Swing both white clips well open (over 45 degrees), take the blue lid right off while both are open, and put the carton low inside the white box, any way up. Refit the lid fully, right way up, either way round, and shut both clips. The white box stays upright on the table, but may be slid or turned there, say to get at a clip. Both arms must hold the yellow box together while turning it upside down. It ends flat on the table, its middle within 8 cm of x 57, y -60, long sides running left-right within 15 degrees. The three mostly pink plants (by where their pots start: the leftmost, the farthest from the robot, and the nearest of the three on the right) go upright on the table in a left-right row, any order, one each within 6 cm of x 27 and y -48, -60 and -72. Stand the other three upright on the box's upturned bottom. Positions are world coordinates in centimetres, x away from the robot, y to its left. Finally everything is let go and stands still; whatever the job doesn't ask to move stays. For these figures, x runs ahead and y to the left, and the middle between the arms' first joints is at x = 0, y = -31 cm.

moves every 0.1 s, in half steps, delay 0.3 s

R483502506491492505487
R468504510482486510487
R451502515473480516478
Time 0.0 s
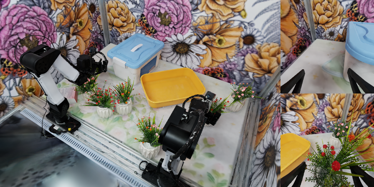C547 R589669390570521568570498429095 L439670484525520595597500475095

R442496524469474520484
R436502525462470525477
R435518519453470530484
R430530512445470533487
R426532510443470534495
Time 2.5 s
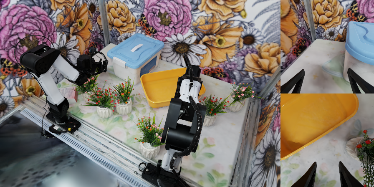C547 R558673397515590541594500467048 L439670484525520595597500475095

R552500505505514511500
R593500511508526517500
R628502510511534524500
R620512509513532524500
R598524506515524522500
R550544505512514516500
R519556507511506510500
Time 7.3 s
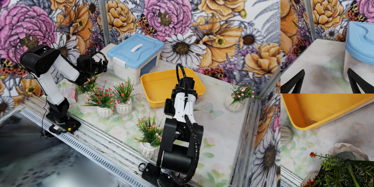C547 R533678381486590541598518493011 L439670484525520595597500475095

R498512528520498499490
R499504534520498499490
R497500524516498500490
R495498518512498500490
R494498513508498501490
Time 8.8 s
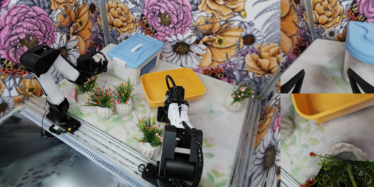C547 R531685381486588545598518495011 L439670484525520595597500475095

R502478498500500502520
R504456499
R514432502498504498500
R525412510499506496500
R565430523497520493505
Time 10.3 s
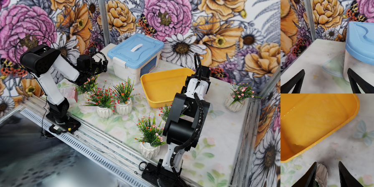C547 R567673403507589546592511463047 L439670484525520595597500475095

R627484544503528480500
R603486531501522482500
R586488522500520484500
R560492506498514488500
R543492498497512492500
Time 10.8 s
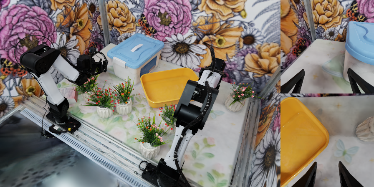C547 R590673416522586547587505450047 L439670484525520595597500475095

R533492493497510493500
R531492492497510493500
R531494492495508493500
R531494492495508493500
R525496492497508495500
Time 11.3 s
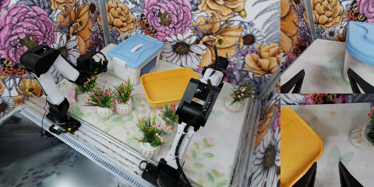C547 R594672417526584547585503448047 L439670484525520595597500475095

R512502490494504499500
R501506492
R497504495
R496504497
hold
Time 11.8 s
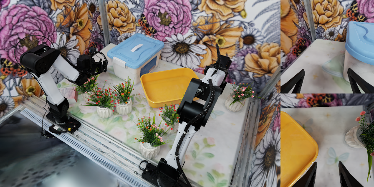C547 R598671417530584545583500445047 L439670484525520595597500475095

hold
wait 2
R523498507501504504500
R548500515503508508500
R586502522506514515500
R608506521507516521500
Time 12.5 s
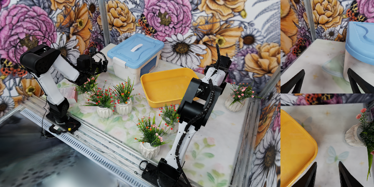C547 R598672416529585544583500444047 L439670484525520595597500475095

R610510522511516524500
R602512521513514524500
R578524517513510522500
R560534519513506520500
R523556509510502518500
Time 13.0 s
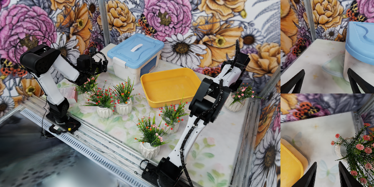C547 R624671422530584545575508435047 L439670484525520595597500475095

R499570504506500513500
R485564504505498509500
R488544510508498503500
R499500518512498498500
R499480518513498496500
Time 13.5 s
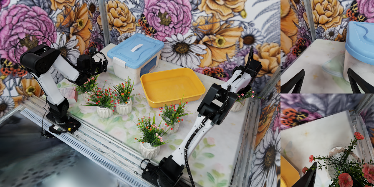C547 R631685422524586545571516431047 L439670484525520595597500475095

R496478512508496497500
R493480509508496499500
R491482509506496499500
R493482509506498499500
R493482507506498499500
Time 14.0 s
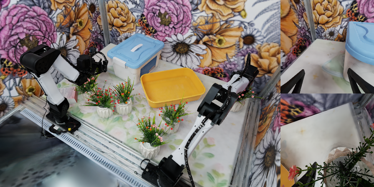C547 R632687423525585547571517431047 L439670484525520595597500475095

R495478505506498499500
R497478504
R498480502
R500486502
R500494500
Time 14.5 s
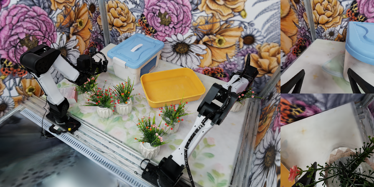C547 R631687423524584549572519433047 L439670484525520595597500475095

hold
R500504498
R500504498
hold
hold
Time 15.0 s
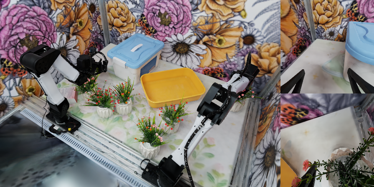C547 R631685424524583550572519433047 L439670484525520595597500475095

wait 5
R500502500500500500460
R500502500500500500460
R500502500500500500472
R500504498498500500489
R500502500498500500489
R500502500498500500489
hold
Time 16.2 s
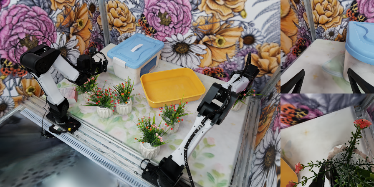C547 R631685424525583550572519433011 L439670484525520595597500475095

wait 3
R500480500
R500460500
R495436493
R492424487
R473446464
R457450447503502496490
R445446432507502493490
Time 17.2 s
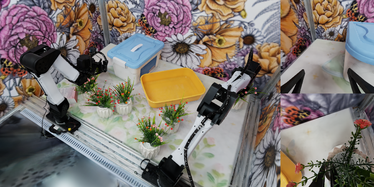C547 R630680422523585548571519432011 L439670484525520595597500475095

R449440432512504486490
R450444426517504482490
R449452418517506482490
R448458412517506482490
R448462410514506484490
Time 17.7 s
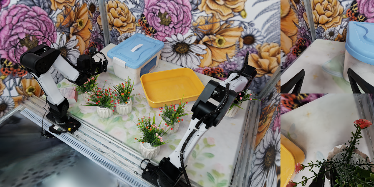C547 R614679406518588544570520431011 L439670484525520595597500475095

R446464412514506484490
R442468411512504486490
R438474408510504485490
R437478406510502487490
R435484406508502489490
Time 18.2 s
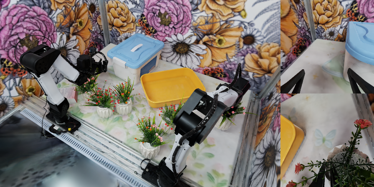C547 R595675382523586545567520429011 L439670484525520595597500475095

R431488405507502491490
R444516427505500495490
R457542449
R479556479
R494556499504494499490
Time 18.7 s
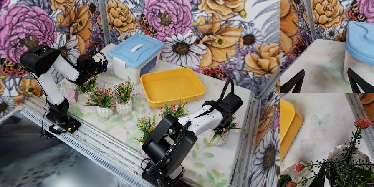C547 R582673363529584547565518426011 L439670484525520595597500475095

R510530514509494493490
R520514519512496490490
R522502519512496490490
R518498517509496491490
R514498514507496493490
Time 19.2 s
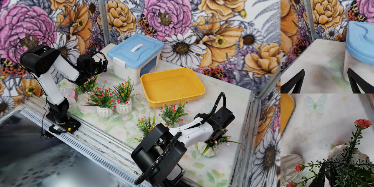C547 R577684358526586544565518426011 L439670484525520595597500475095

R512498514507496495490
R510500512507496495490
R508500511507496495490
R509498509505498497490
R505498507
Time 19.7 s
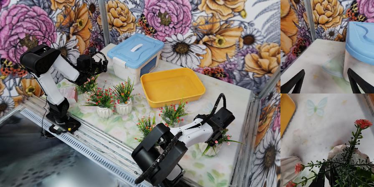C547 R578684359527585546566518427011 L439670484525520595597500475095

R503498505
R502496502
hold
hold
hold
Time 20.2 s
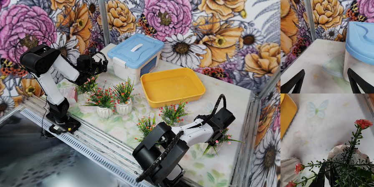C547 R579684360528583548567519428011 L439670484525520595597500475095

R500500500500500500525 L508500487499508510500
R500500500500500500525 L516502474497514520500
R500480500500500500520 L532502448496530540487
R496460497 L545500428496544554487
R494436501506504503500 L554508417495554566484
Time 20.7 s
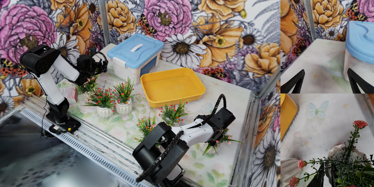C547 R580684361529582549567519428035 L439671483525522594596503473095

R492422503512506504500 L557520413492560574490
R484432514531514510516 L559534413489564579486
R480448523548522519516 L562532420489566579491
R481454536565526525524 L563520424491568578487
R483456546577526529516 L561518426491570576491
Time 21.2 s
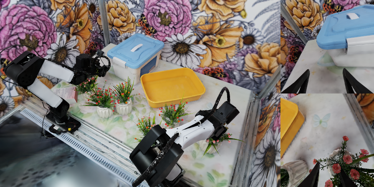C547 R581671363533577555567522429043 L449669469544535583577533446070

R488448555582520536525 L559518428490572571489
R491436561587514539517 L557518427486574571493
R495424566587504543521 L559524430484576568492
R492418568587498545512 L557528427482578568495
R492412570580488550507 L555528427481580564500
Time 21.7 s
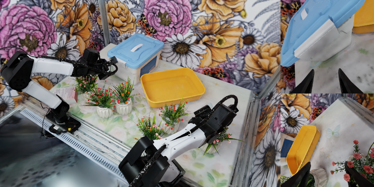C547 R579662371533552579551560439083 L463669457554559560529554421051

R490414567573480553500 L557524425481582562500
R486414567565468554500 L559520426480586556500
R481414564559462553500 L561518426479588551500
R480418558550458547500 L563518426479590548500
R478412553543456538500 L565516424478590543500
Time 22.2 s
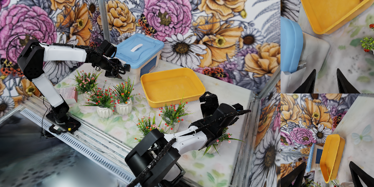C547 R579650383519518596529593477094 L479671448549583528469547417047

R478414543535462527500 L567516425479590537500
R479426533527468520500 L567514427479590531500
R481450518518478513500 L562510434483582522500
R488472510511486508500 L553510441484574516500
R491486507505494505500 L532508446484560514500
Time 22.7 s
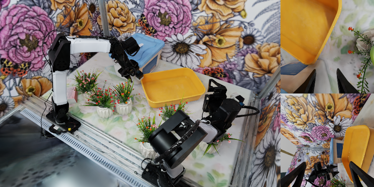C547 R578639393496496600506600504094 L498673439535594498422528445046

R495492507 L521506452484548512500
R499496506 L500506460484532510500
R501500506 L487506466484520510500
R501500506 L480506471486512510500
R503500507 L483506475489506508500
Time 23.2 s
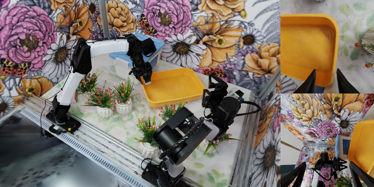C547 R576635394490491599503600509094 L511673435529595486407525474046

R503500505 L489506480489504507500
R506502501 L489506480489504507500
R504502501 L490506482491504507500
R504502501 L494504487493502505500
R504502501 L497502493
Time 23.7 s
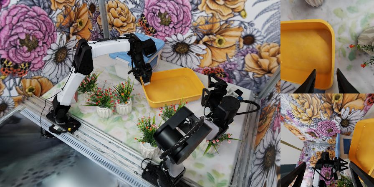C547 R576635395489491599502600510094 L509673432526595482405522477046

hold
hold
hold
hold
hold
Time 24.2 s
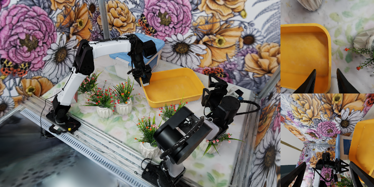C547 R576635395490491599502600510094 L508674431524595478404519478046

hold
L504518503499500504500
L508536503499500508500
L506554501499500510500
L502564498499500510500
L498562500
L498564502
L497560506
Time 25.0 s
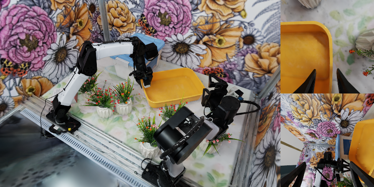C547 R576635395490491599502600509094 L510680431521595477404515478046

L501550506
L503532508
L501520506
L499514506
L495514503
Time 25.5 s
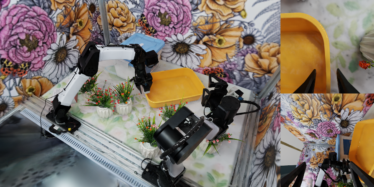C547 R576635395490491599502600509094 L509689430519595476403514478046

L493514503
L492514503
L492512503
L495508503
L497502504
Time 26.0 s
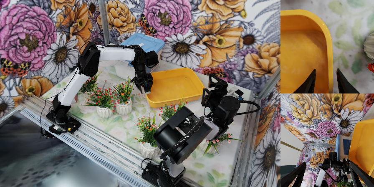C547 R576635395490491599502600509094 L510690430520595476404515478046

L499500504
hold
L500500502500498500460
L500500500500500500460
L500500500500500500474
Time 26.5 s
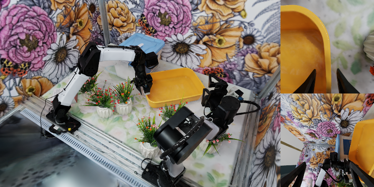C547 R576635395490491599502600509094 L509691431519595477403514478036

L500498500500500500493
L498498500500500500494
L498498500500500500494
hold
hold
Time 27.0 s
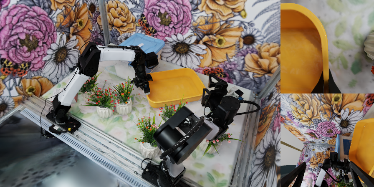C547 R576635395490491599502600509094 L510691431519595478404514478007

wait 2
L498480498
L499462496
L504446472500494500494
L509432449500490500494
L517422426501484496494
L517408409501482494494
L508386416500482488494
L503366436499480480494
R482504495500492500500 L495344461498480469494
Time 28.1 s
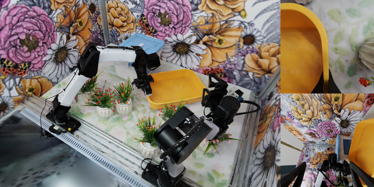C547 R576635395490491599502600509094 L510687421516596478404509473007

R465508493500484498500 L491328479497480461494
R441514490502476498500 L485326478495484461494
R421520487502468498500 L480330469493486461494
R411520485502464498500 L471350460492488469494
R409516483503464496500 L465366451492488475494
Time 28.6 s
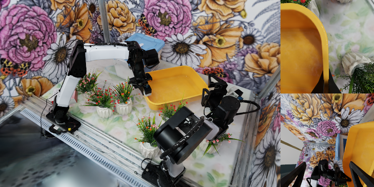C547 R574635394487491599503599510094 L505667410522595479407514465007

R410516481505464495500 L468390455491490479494
R412518479505464497500 L474410456493492481494
R424514481503468496500 L490432470495496481494
R438510483503474496500 L503446482497498481494
R458504486503482496500 L513452492497498479494
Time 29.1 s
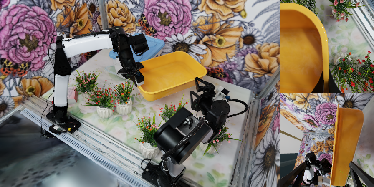C547 R558639393466489593502599512094 L497650404529593478411517457007

R473504488500490498500 L517452494499500478494
R485506492 L519452495499500476494
R489506492 L521452495499502476494
R489506492 L521454497501502478494
R489506492 L518460499501502480494
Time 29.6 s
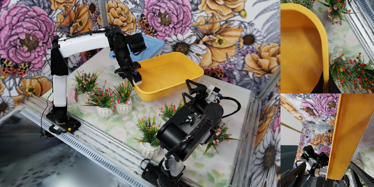C547 R551640391456489589503599514094 L495649403527593477412514455007

R491504495 L516470500502500486494
R494498497 L512482502501500490494
R496496497 L508492503
hold
hold
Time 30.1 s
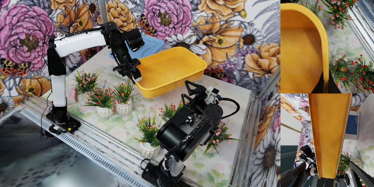C547 R550641391455489589502599513094 L497643402536590476413523455007

hold
hold
R494494513
R486488528
R482484542
R490480553
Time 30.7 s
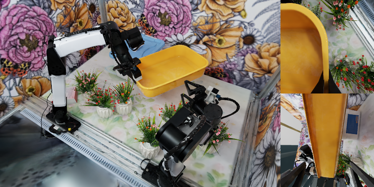C547 R550640391454489588502599513094 L497643402537590476414523455007

R498480558502510498500
R500484559502512498500
R503488553502512498500
R507490549502512498500
R515494536502512498500
